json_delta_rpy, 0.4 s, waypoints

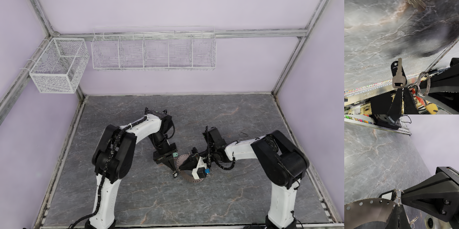R 252 13 69, -26 91 -33, 53 42 74, 2. L 253 50 72, -50 -40 -77, 26 -91 31, 2. Camera -119 62 871, 64 -1 -77, -2 -100 0

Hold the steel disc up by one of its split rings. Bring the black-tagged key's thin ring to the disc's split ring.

{"right": {"grip": 0.00}, "left": {"position": {"x": -1.0, "y": -2.0, "z": 0.8}, "rotation": {"roll": -0.5, "pitch": 0.7, "yaw": -0.5}, "grip": 0.00}}
